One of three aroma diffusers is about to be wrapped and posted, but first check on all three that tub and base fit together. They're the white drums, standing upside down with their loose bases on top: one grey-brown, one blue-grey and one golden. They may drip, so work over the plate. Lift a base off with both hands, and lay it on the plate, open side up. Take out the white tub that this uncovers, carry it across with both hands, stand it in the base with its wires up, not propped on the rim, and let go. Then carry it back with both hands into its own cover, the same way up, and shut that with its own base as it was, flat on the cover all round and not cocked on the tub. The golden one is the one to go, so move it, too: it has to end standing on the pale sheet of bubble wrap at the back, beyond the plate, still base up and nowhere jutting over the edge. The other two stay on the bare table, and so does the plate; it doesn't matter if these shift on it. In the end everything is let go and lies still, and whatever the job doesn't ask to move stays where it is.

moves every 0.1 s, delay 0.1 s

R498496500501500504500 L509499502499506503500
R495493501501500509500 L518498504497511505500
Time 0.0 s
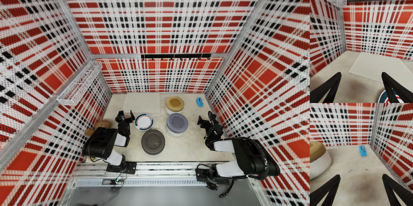C550 R607670352519522596598497481093 L438662359475504597597495525093

R488492502500501518500 L538503507493523511500
R483490504498501526500 L554506510490533516500
R474491506495502534500 L571513511486543520500
R469494506491503540500 L584518509484551522500
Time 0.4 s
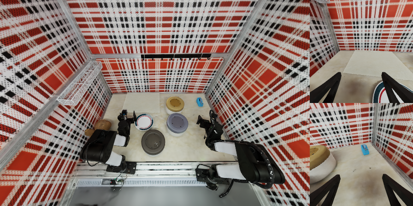C550 R604668352516525595597512480093 L447663361493510599600505506093

R466499502487505543500 L588517501484556522494
R466503498483507544500 L588516494485557520494
R466504493480509543500 L584512484486558516484
R466502489479510542500 L582508477487558513487
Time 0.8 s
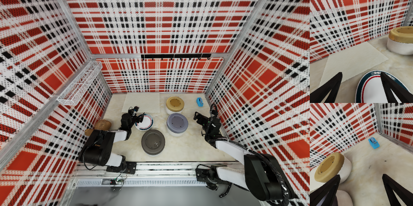C550 R593665354506538592585546476093 L471666365538527588588520456085

R466500484477512540500 L577506470487558509482
R467498480476514539500 L573507464486557506488
R467494477475516537500 L567506458485555501490
R468491475475517535500 L563502455484553497500
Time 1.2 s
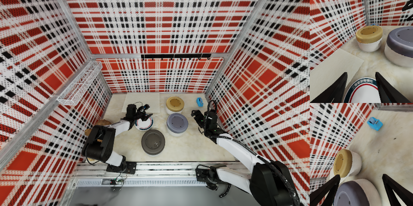C550 R584663352497554584564566460093 L491665363571538559556521420064

R472490475477516530500 L554500458484546494500
R476489475480515525500 L546498462485540493500
R483492479485511517500 L532499469488528494500
R488493484489508511500 L521499477490519496500
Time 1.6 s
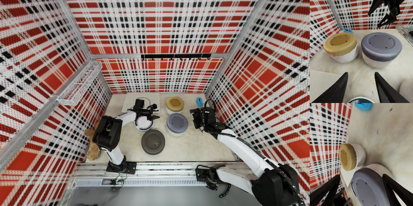C550 R574658347489568573536571439093 L509665355590541517514509401061

R494495490493505507500 L511499484493512497500
R497495494496503504500 L506497490496508497500
R498494497498501502500 L504497493497505498500
R498493499 L503497494498504498500
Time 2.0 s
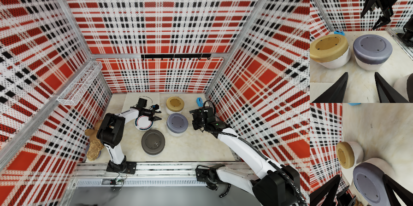C550 R571658343488573567526567431093 L514665351592540502501502400061

R498492500 L503497495498504498500
R498492501 L503496496499504497500
R498493501 L503496497499503498500
R498496500 L502498497
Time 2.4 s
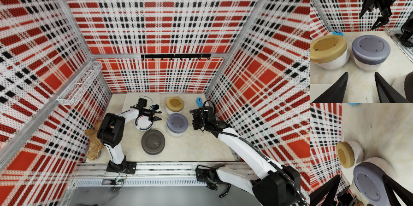C550 R571657343487574566525567430093 L514665350592539500499501400061

R499498499 L502499498
hold
hold
hold
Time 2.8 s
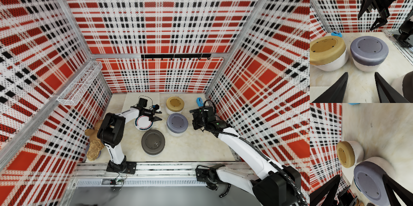C550 R571656343487574566525567430093 L515664350592538498497501400061

hold
R500501501 L500503501
R500503502501499501500 L501505502500501500500
R500509502 L503511502
R501514503 L505515502
R502522505502500500500 L507517499
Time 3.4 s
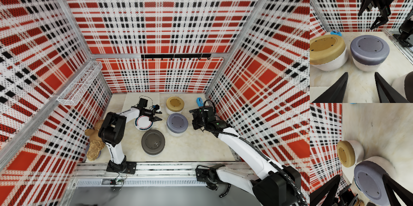C550 R570656343486573566525568431093 L515666350592539497497499400061

R503529507 L509519497502501499500
R502534512 L511520493502502499500
R502536516 L512521490500502500500
R502534518 L513516488499502501500
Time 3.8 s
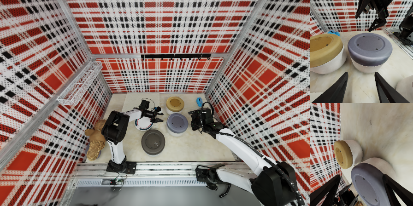C550 R570663344486573567525568431093 L519671349592538495494501400061

R501530519 L512511487499502501500
R499523517 L510508488499502501500
R497520515501500499500 L508508488499502501500
R497516509 L505509491
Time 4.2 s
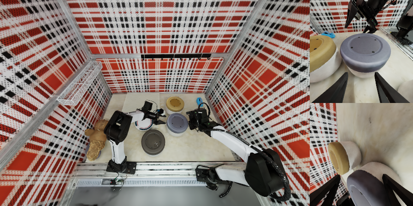C550 R569671349486573567525568431093 L524672345592537490489502401061

R498512505 L503509492
R500508503 L500509495
R500506502 L499508497
R501507502 L498507498
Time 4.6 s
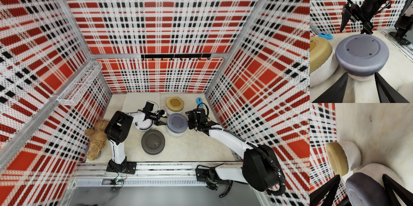C550 R568673351486573567525568431093 L525673343592537488487502401061

R501507502 L498508498
R501507502 L498508498
R501507502 L497508498
R501507501 L498507499
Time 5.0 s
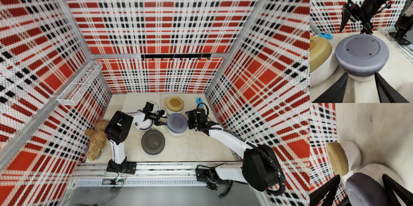C550 R568673351486573567525568431093 L525673343592537488487501401061

R502506500 L499504501
R501506499 L499502502
R501505498
R501504498
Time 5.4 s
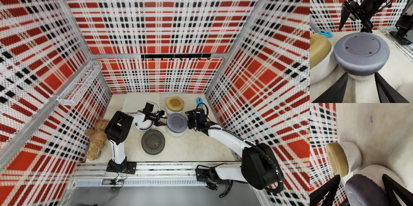C550 R568673352486573567525568431093 L525674343592538489488501401061

R501502498
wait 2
R499500500499499500500 L503499499
R498500500 L505499499
R491496502501497503500 L509498496500503499500
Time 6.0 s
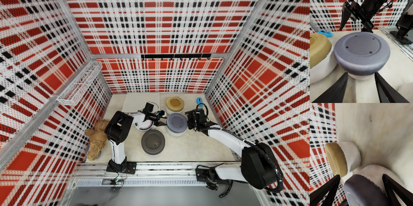C550 R568674351486573567525568431093 L525675343592538490489501401061

R485492504502496506500 L512496494500504498500
R479488506504494509500 L513495491500505497500
R473484507505493511500 L516493489501507496500
R473482508506493511500 L516493489501507496500
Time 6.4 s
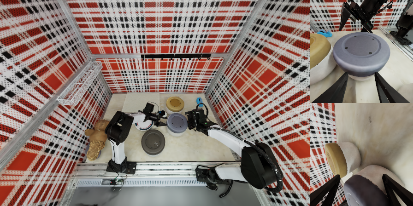C550 R568674352487573567525568431093 L526675343592538489488500401061

R473481509506493511500 L516493488501507496500
R474479509506494509500 L516493489501507496500
R474477509506494507500 L516492489501507496500
R474473509505494503500 L516491489501507495500
R474470509504494500500 L516490489501507495500
R470466508504492497500 L516489489502507495500
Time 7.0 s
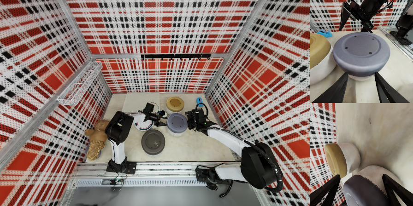C550 R569674351490574567527567430093 L526675343592538489488500401061

R467465508503491496500 L516488489502507495500
R463465507503488497500 L516487490503508494500
R459467506502486498500 L516485490503508494500
R455469505502482501500 L516485490504508494500
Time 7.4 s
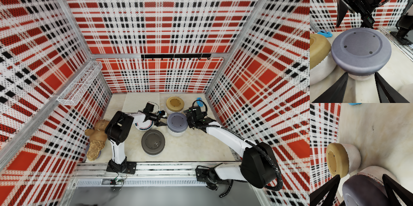C550 R568669352500576565538560430093 L526674343592538490489500401061

R452472505502480503500 L516484491504508494500
R449475503503474506500 L516484491504508494500
R446477501505468508500 L517484491504508494500
R445478497507461509500 L517484491504508494500
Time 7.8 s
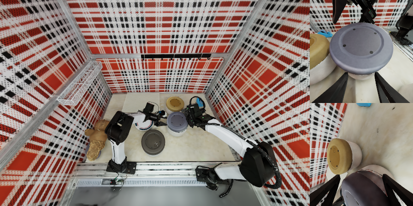C550 R566665352502577564550555433093 L526674343592538490489500401061

R444476494509456511500 L517484491504507494500
R447474489511453512500 L516486493503506495500
R449472486512450513500 L514488494503506495500
R453471482512447516494 L512490496503505496500
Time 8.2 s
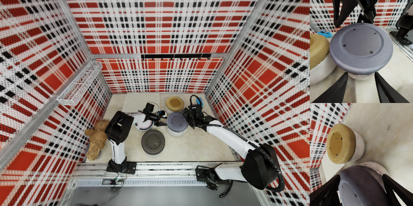C550 R562665350487577563570552452093 L526674343592538489488501401061

R456471478512446518494 L510492498502503497500
R463469477509450528488 L510493498502503497500
R468466476506454537491 L509494498502503498500
R475467478501459543486 L509494499502502498500
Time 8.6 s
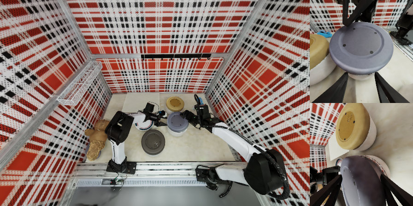C550 R559663347456571555576562480082 L526675343592538489488501401061

R481471480497462544490 L508495499
R489482483495466538486 L507496500501502499500
R495483486495469533490 L505497501
R498482489498474527488 L504498502500500500500
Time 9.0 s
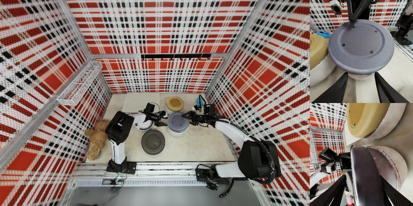C550 R558663344422553532554584492064 L527675342592538489488501401061

R500484490498477523493 L503498503
R501487490498483517494 L503498503
R501489491497488513500 L502498503
R500486491499493511500 L502498503
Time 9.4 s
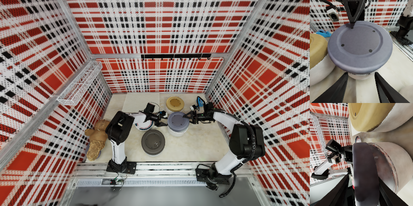C550 R559665345410542513542591496053 L527675342592538489488500401061

R499483493500496509500 L503498503
R499482495500498509500 L503497503
R499482498500499508500 L502497503
R499482500501500508500 L502496503
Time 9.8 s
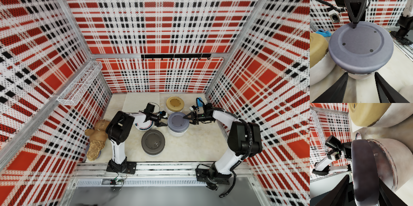C550 R559665343409541509541591497053 L527675342592539489488500401061

R499483500501500508500 L502496502
R499486500500500507500 L501497501
R499489500500500505500
R499493500500500504500
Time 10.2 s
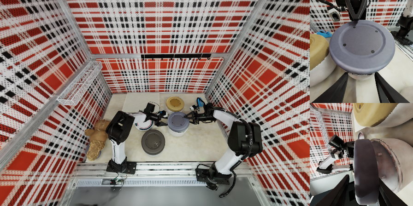C550 R559662343407537509536593497053 L527675343592538489488501401061

R499497499
hold
hold
hold
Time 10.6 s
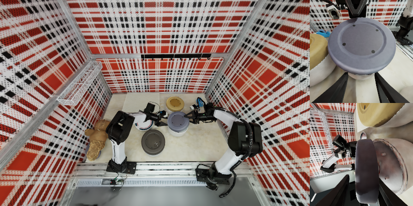C550 R559660343406534509534594497053 L527675343592538489488500401061

hold
hold
hold
hold
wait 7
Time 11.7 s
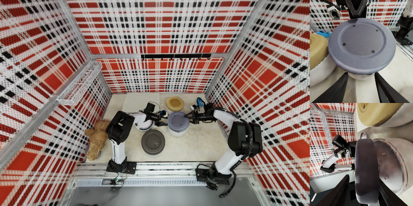C550 R559661343406534509533594497053 L527675343592538489488500401061

hold
R500500500500500499460
R500500500500500499460
R500500500500500499466
R501500500500500499466
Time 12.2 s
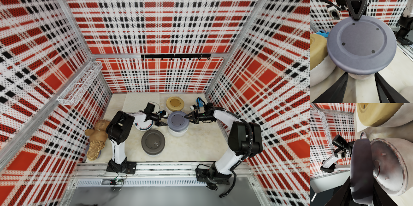C550 R559661343406534509533594497035 L527675343592538489488500401061

R501500501500500499466
hold
L504499501
L507499502
R500500500 L508499502
L509498501
R498493500 L506493501499500500500
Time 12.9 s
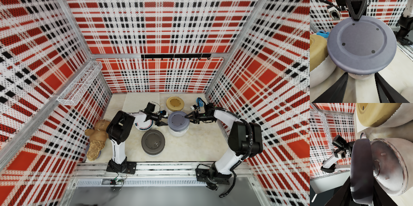C550 R560661343406534509533594496035 L528675343592538489488501401061

R497487500500500499490 L504488500
R495478501 L502479500
R493469500 L500471500
R490463500 L497465499
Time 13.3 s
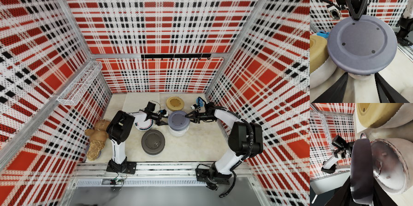C550 R560659343407535510535594495035 L528673344592539489488500401061

R488459499 L495461498
R488464498501498502490 L495465497
R489471497501498502490 L496472496
R491482496 L492477495501499499500
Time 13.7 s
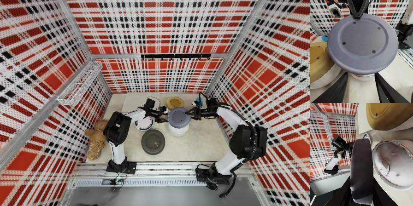C550 R559649345407536511536593496035 L528664346592539490489501401061

R492489496500498501490 L488479496502498499500
R485490501503497496490 L479484498501495499500
R479491505505496490490 L471490500500493500500
R465490513512495481490 L462499502494489505500
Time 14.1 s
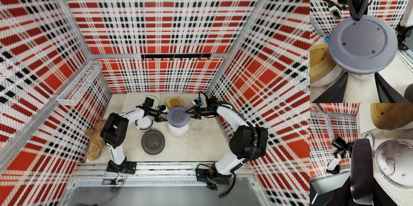C550 R557646345407536509536593496035 L525660345592539492490501400061

R456487520518495474490 L457505507489485509500
R447487523525495469490 L449507512483481514500
R443489525531495466490 L443506514479478518500
R446495524535495465490 L440499516479476520500
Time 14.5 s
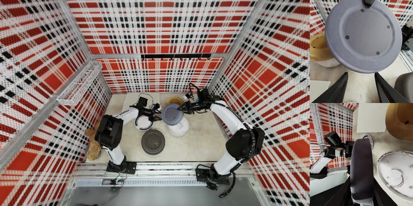C550 R541641348417555509556581518035 L512662349589545501505491401061

R452501526537495466490 L439491519481475521500
R459514526538494464490 L440484518484475521500
R465525525538493461490 L441481516486476520500
R469525526541490459490 L443484512487477521493
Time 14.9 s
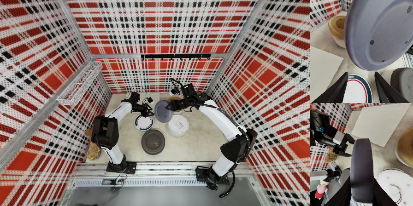C550 R524637350433570523571553547035 L497660357581558511527480406061

R472514528546487459490 L444491508486478522493
R472506528548484459490 L448495506485479522488
R472504526549483459490 L450497505485479522492
R470504521548482458490 L454505503484479522490
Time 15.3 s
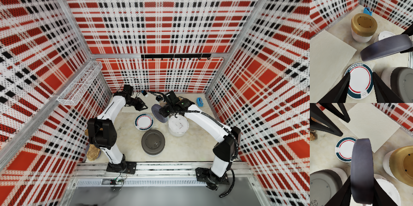C550 R511648350462583542568494573035 L482648365566571525551483415049

R468504517547483457490 L456513501482478522494
R466506508545485458490 L461521496479479522495
R464506501544487460490 L464524493478479521500
R461502490543490467490 L470526488478481519500
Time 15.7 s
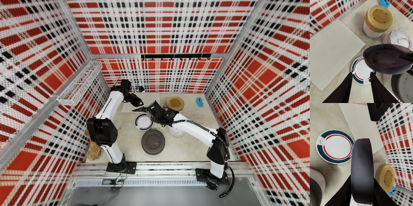C550 R499653348480572566534442574035 L473646369549583528566486427041

R458496483543492473490 L476528484479483517500
R459490478538495484490 L481525484482487513500
R462487476533497493490 L487521486485491510500
R474486484525500500490 L488516489489494508500
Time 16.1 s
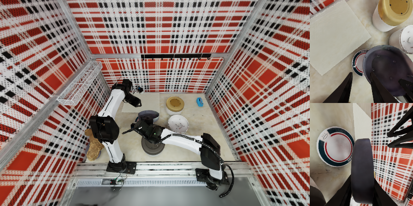C550 R484658337484552584500415552035 L469650368537590522577484438041

R483487491518502504490 L489513491492495506500
R493488501512505505490 L490512491493496506500
R498490505509506505490 L491511491493497505500
R501493507507506504490 L491511491493497505500
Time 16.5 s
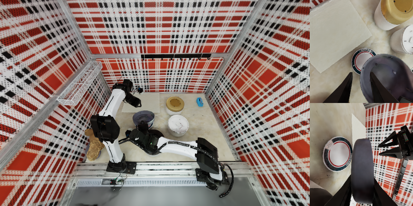C550 R478656331481540589497409541035 L468651367535592520578484440041

R501495507506505504490 L492510493494498504500
R501495507505505504490 L494508495496498503500
R501495507505505505490 L496506497497499502500
R501497506504504504490 L498503498
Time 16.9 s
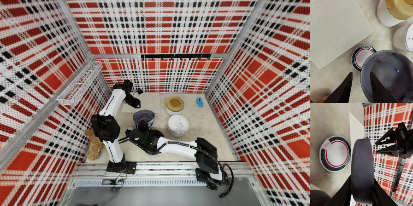C550 R478655332482538591498408538035 L467652366531594517580484442041

R500497504503502504490 L499502499
R500497502502501502490
hold
hold
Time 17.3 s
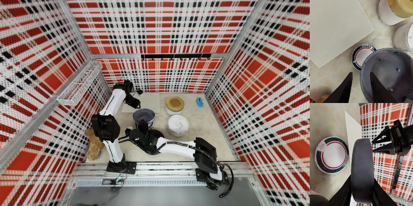C550 R478654332483534592502406535035 L466653365530594515580484443041

hold
R501502499
R501502499
hold
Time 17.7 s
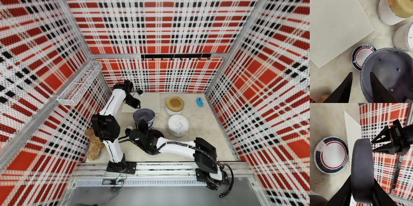C550 R478654332483534593502406535035 L466653365530594515580484443041

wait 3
L498504499501500499500
L497509498502500499500
L497519493
L497522491503500499500
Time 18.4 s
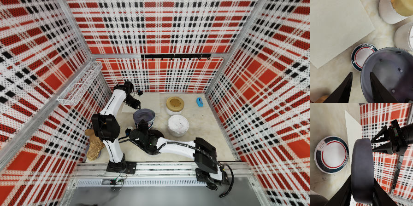C550 R478655332484534593502406535035 L466657364530595513580482443041

L497514492505500498500
L498506496507500498500
L499497500508500498500
L500493502507500498500
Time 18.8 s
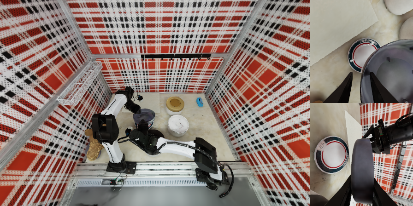C550 R478655332484534593502406535035 L465666360529595510581481444041

L500490503506500498500
L500490502505500499500
L500490500505500499500
L500490499504500499500
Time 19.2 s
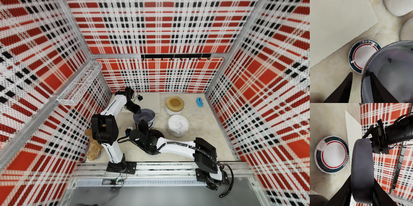C550 R478655332484534593502406535035 L465666361530595512581482444041

L500491499504500499500
L500494500
hold
hold
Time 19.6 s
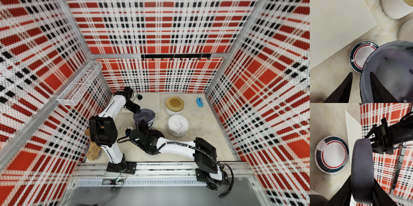C550 R478655332484534593502406535035 L465663361530594516581484443041

hold
hold
hold
L500501500499500500460
L500501500499500500460
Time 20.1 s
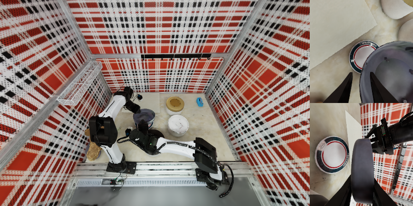C550 R478655332483534592502406535035 L465664361531594516581484443029

L500501500499500500482
hold
hold
hold
R500498499500500501540
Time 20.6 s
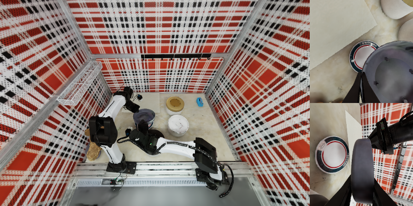C550 R478655332483534592501406535035 L465663361531594516580484443005

R501498498500501501540
R503495490500501501533
R505493484
R507490476
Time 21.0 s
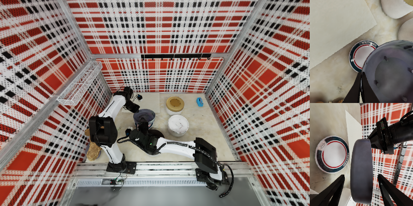C550 R478655332483535592502406535073 L465664360531594515580483443004

R508488470
R507490473 L500499502
R508494479 L500498502
R513493490499504504500 L500499503502501499497
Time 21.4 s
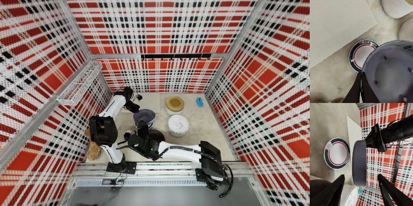C550 R478650324481534592503407536073 L465664361531594515581483443004

R518490498497506508500 L500500504502502499497
R531491506494510517500 L500502508504503498497
R540494513491514523500 L501504512506504498497
R556505520487519530500 L501506517508507497497
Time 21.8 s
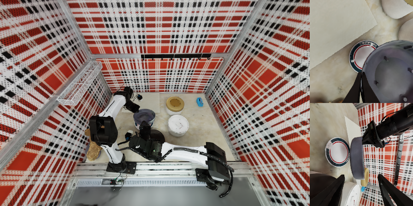C550 R483647322482536592513408538073 L465664361531594516580483443004

R566513526483524534500 L502509519510508496497
R574519525482527537496 L502513519510510495497
R575520522482529538500 L503515517510511495497
R576522517483531539482 L505517514509512496497
